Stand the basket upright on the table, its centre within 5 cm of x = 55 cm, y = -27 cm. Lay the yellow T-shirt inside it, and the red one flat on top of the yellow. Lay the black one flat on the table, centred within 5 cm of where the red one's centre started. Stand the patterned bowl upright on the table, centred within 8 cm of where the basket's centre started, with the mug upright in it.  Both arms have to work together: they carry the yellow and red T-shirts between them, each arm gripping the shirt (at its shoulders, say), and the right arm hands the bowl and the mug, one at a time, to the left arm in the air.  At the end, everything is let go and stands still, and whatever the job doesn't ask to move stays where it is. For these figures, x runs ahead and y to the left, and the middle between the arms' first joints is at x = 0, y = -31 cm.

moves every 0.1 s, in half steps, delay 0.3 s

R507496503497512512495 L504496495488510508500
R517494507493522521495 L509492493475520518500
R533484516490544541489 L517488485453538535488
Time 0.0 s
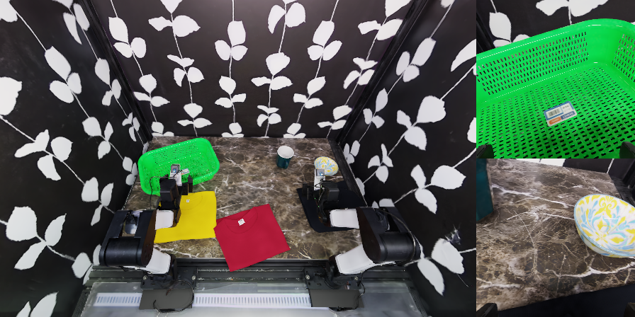C551 R595700378514546588598483493091 L433691381489532594599515507092

R545470523488562556492 L523486481435552547488
R554466522484578569487 L527496470419562555486
R560474512479588578491 L532516453404568560492
R561488499475592583487 L533536436393572564488
R560502492469594587491 L533544425386574566492
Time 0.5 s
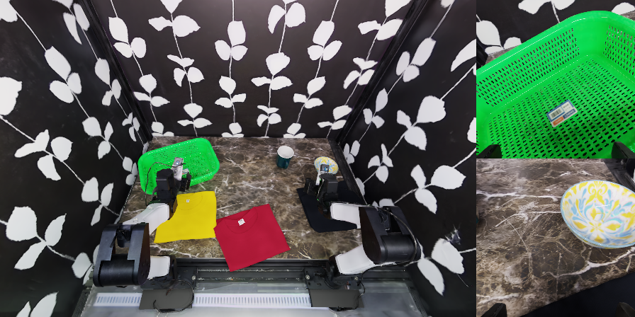C551 R599697383522555581596504472076 L435681383497548588593533485077

R556518484464594587487 L532546418389572565489
R551520482462592588491 L522536410394568562492
R541516480465586585488 L508528412413554553493
R532510481466580581492 L496520420430540543500
R519510475471564566493 L490518431452524528500
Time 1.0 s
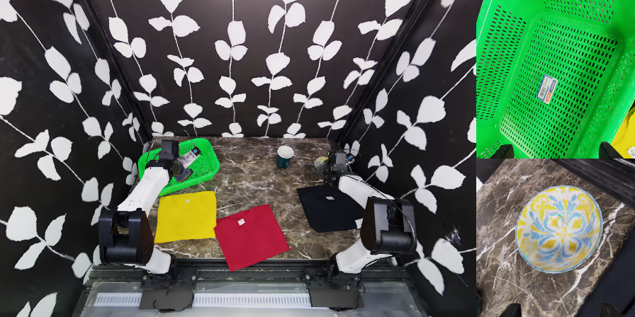C551 R611691389528576559555538425055 L442680382500587550559540430058

R507512473474548552500 L487512447467514517500
R495514470482530534500 L489508463479508509500
R491510475487518521500 L494502478487504505500
R493506484491510511500 L495502485491502505500
R499502491493506506500 L496502490492502503500
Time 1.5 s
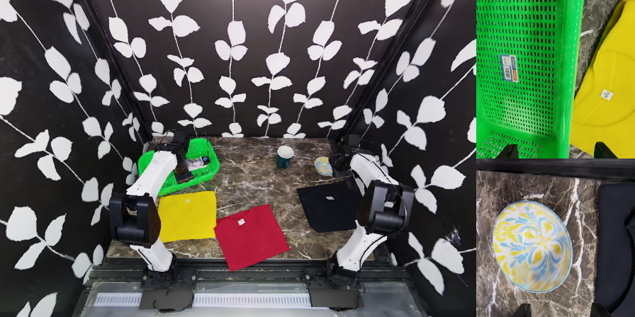C551 R617691389515591540508539408045 L442682373491596526540528413055

R502500496497504503500 L498502490495502502500
R503498497 L500500496
R503498499
hold
hold
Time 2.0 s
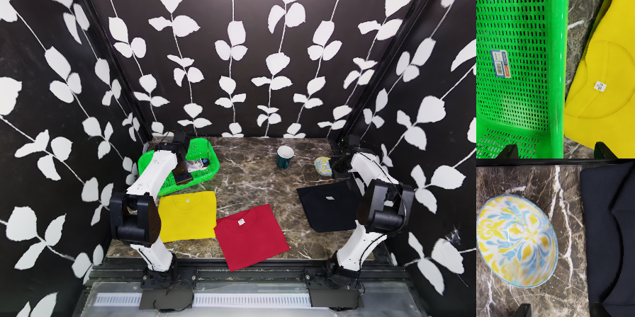C551 R616692387512592536503536407045 L441682372490597523539525411055

hold
hold
hold
hold
R502520510500504500500 L496520505
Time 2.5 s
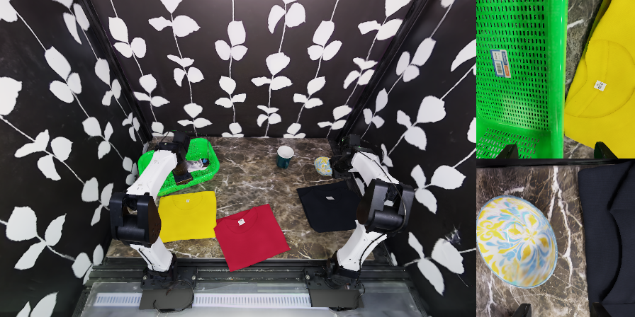C551 R616692387512593536502536407045 L441682372490597523539525411055

R506540518500510500500 L492540508500498500500
R510572532500512500500 L488576514
R515590543501514498500 L485604520
R516588541503510497500 L486602524
R515574537504508495500 L486586529
R511544526507504494500 L490552528507498499500
R509524519507502494500 L491532522507498499500
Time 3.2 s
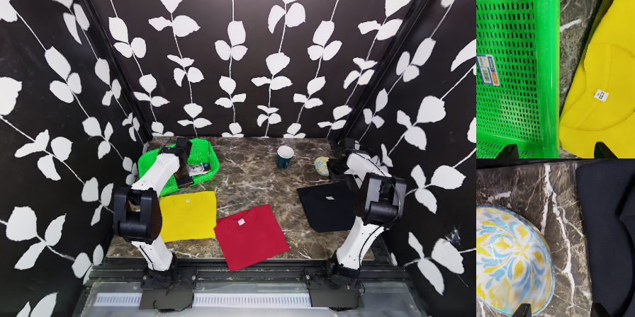C551 R618707392512594532495532406045 L440697373489597519538522410055

R507512509504502495500 L493518512
R506510502 L492514503
R503510497 L493514497
R503510497 L492514492
R503510497 L492514492
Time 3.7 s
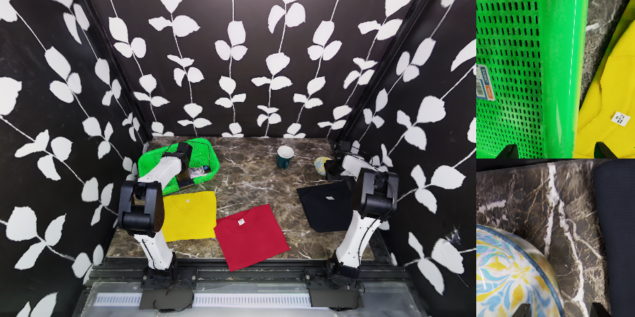C551 R619710395513593534495535407045 L440700377489597523538526411055

R502510496 L492514492
R500508494 L494512493
R500506496 L497506497
R498502499500500500460 L500504500500500500460
R497500501500500500460 L500500500500500500460
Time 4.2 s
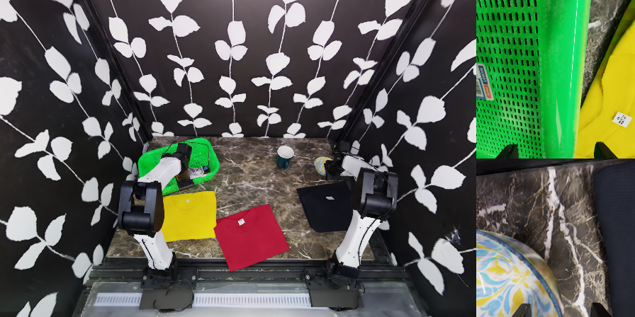C551 R619711395515593534494535407045 L439702376489597522539525411055

R498500499500500500478 L500500500500500500464
R499504493 L500500500500500500483
R498504490 L500500500500500500484
R496506488 L500502500500500500484
R496506490
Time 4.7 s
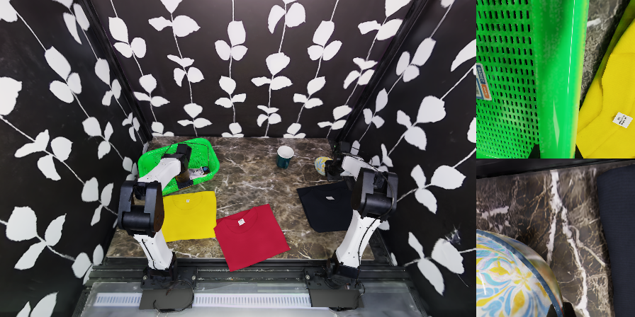C551 R620711396516592536494537407004 L439702376489597523539525411016

R493490486 L503488499
R488472482 L505474498
R484448481 L508454497
R478424474 L513434499
R478418480 L513430499
R481414494505498498497 L512432503506498500490
R492418514514498497497 L512444507509500499490
R499424528521500496497 L510450513512500498490
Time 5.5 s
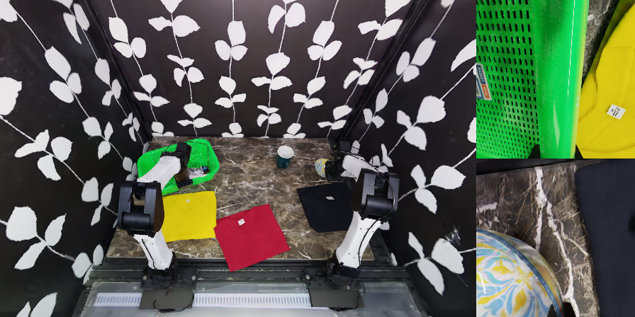C551 R617709390515595528493529405004 L439699375489598518539521410016

R503426536526500495497 L508454516514498497490
R504426543526500495497 L508454518516498498490
R504426543528500496497 L507454520516498498490
R504426543528500496497 L507454520516498498490
R504432543526500495497 L507456520516500498490
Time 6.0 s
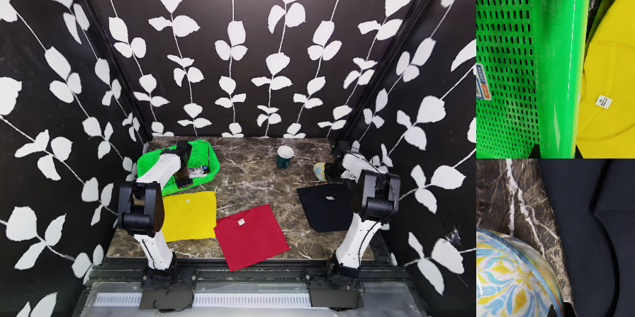C551 R616707387513596523493524403004 L439698373489598515539519410016

R503452536521498496497 L507466516513500499490
R501478524512498498497 L505482509507500499490
R501502509 L503498503
R500510500 L499506502
R500510500 L499506502
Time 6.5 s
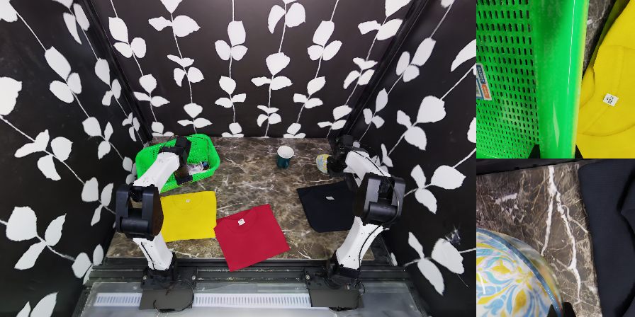C551 R616697392516593534494536407004 L440691375489597522539525411016

R500510500 L499506502
R500510500 L499506502
R500510500 L499506502
R500510500 L499506502
R500508500 L499506502
R500508500 L500506500
R500508500 L500506500
R500506500 L500506500
L500506500
L501506498
L501506498
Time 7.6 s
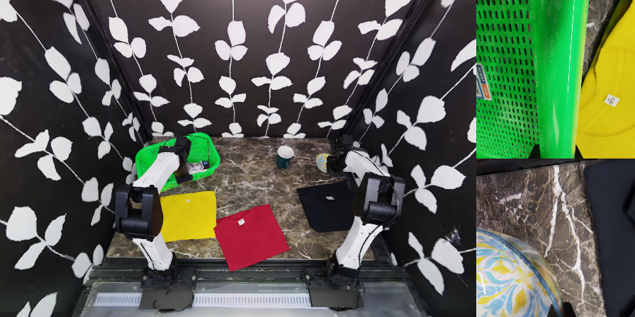C551 R616698392515593534494535406004 L440691376489597523539525412016

L499504497
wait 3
R482488486501496498497 L529502503
R463478474501492498497 L558502511499504502490
R433460448500484500497 L607502523499514502490
R405442426501476498497 L640494534502522501490
R393424413503472499497 L654486540504532502490
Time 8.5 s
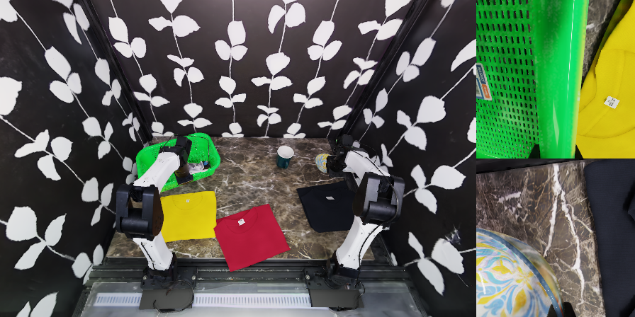C551 R615699392515593533495534406004 L444693376490597522539524411016

R391422407503470499497 L654486540504538502490
R393438402498462499497 L647492537501542503490
R396458396494454500497 L642498533500544504490
R395478392492438499497 L615514521498538506490
R395490392492424499497 L591528511496530505490
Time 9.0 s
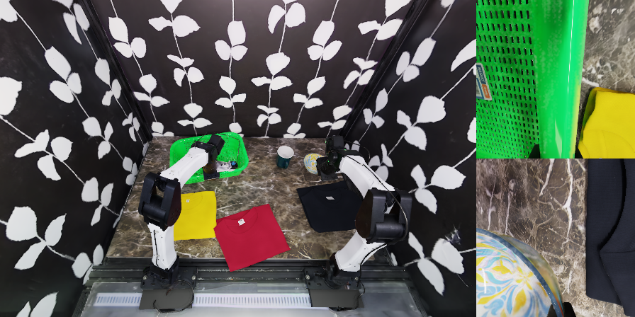C551 R594685381508591540514539409004 L477693384498597525515525404016

R395492394492412499497 L548536500496516505490
R391492397494404498497 L522538498497508503490
R393494402496404498497 L503522503
R396496401496406498497 L500514504
R420500417494424500497 L498508504
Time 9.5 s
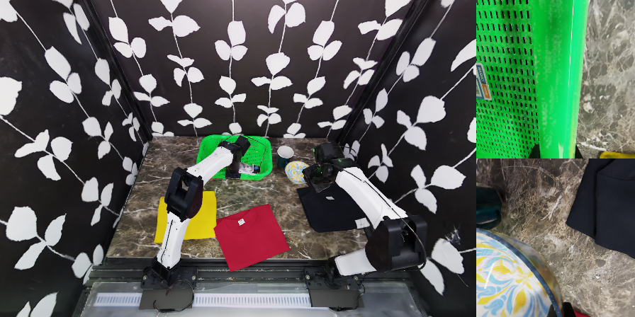C551 R573680364490592538555537425004 L497700387501597523495523403016

R442502431494442500497 L497508501
R472504452494466500497 L496504500
R490502466496482500497 L496504500
R498502473497490501497 L496504498499500502534
R498500478497494503497 L496502498499500502534
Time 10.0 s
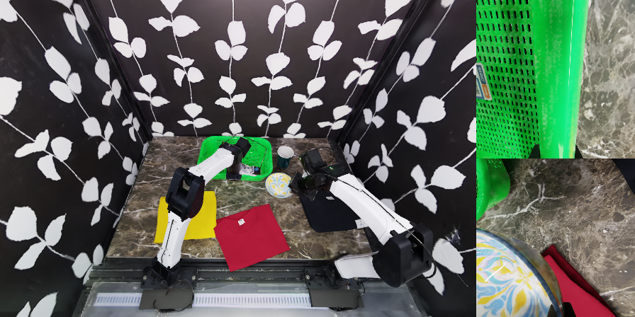C551 R557679353475592529583536456004 L497701388501597525496525403016

R498500478497496503497 L494504498499500502527
R498500478 L492506492
R499502480 L491506490
R500504485 L491506490
R499504491 L493504491
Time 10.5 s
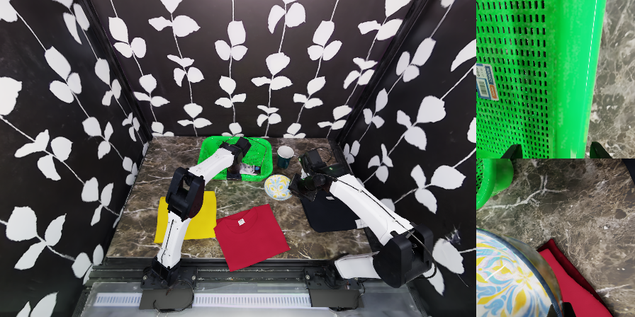C551 R557679352474592528584536459004 L498701389502596526496527404050

R498504495 L492502492
L496500494
L497500497
hold
hold
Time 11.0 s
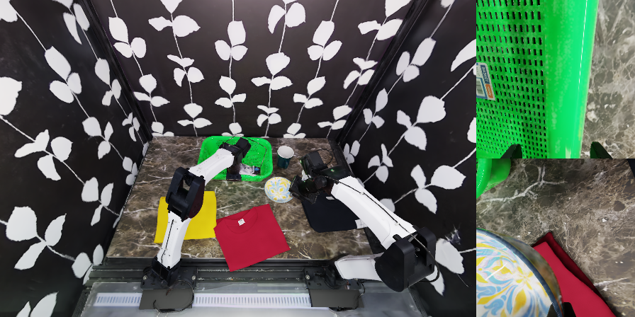C551 R557679350473593526584536459004 L497701388501597526495526403050

hold
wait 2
L501468492
L501438483500496500500
L514402467495480491500
L531368456494464482500
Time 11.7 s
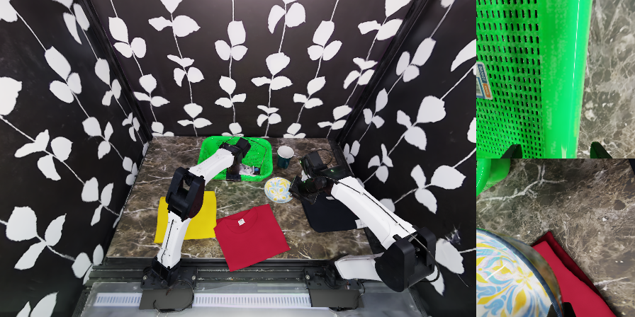C551 R557679350473593526584536460004 L497701387501597524495524403050

L551370439486434471500
L565390416475412461500
L573412402463394454500
L574428399455384451500
L577434402451378450496
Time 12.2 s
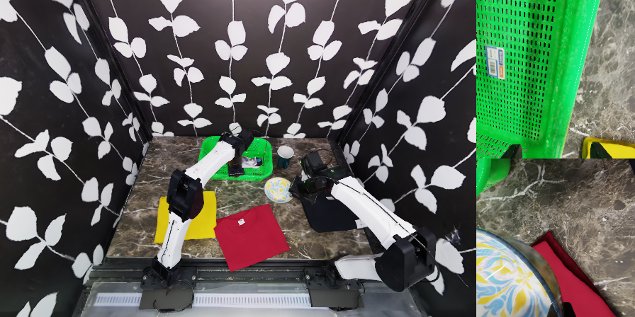C551 R557679350473593526584536460004 L501683383504597522521521404050

L580440405450376449500
L580436410453378450500
L583422415460382449500
L568422431468404457500
L557432450477424462500
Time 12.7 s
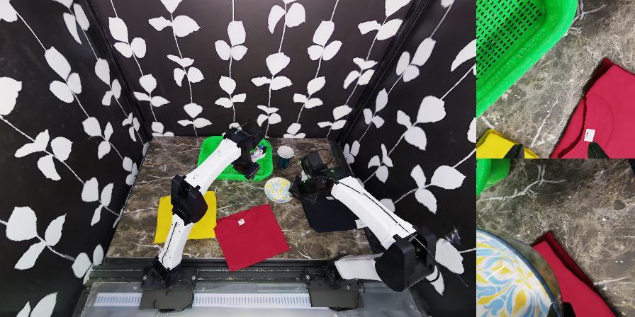C551 R557679350473593526584536460004 L515673365523597506583484446046

L542454476487450473500
L529474488492470482500
L519480495496484488500
L514478497500492489500
L514478497502496490500
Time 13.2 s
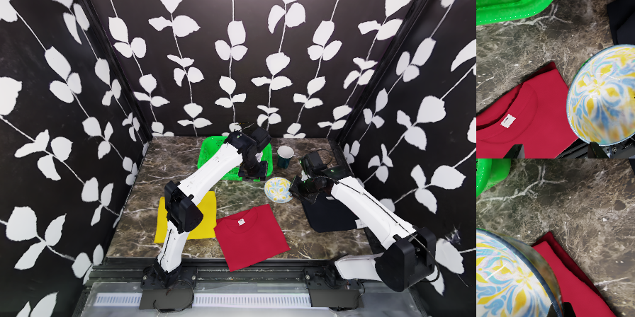C551 R556679350473593526584536460004 L522666357534594506593468483046

L514478497502498490500
L512478496504500491500
L508482497503502493500
L506486496
L503494499
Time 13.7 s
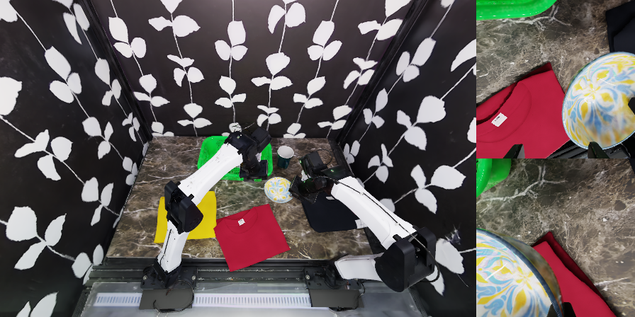C551 R556679350473593526584536460004 L523665357536593506593465486046

hold
L502504501
L502504501
hold
L499504502
hold
L499504502
L499504502
L499504502
L499504502
L499506502
L500506500
L498508499
L498508499
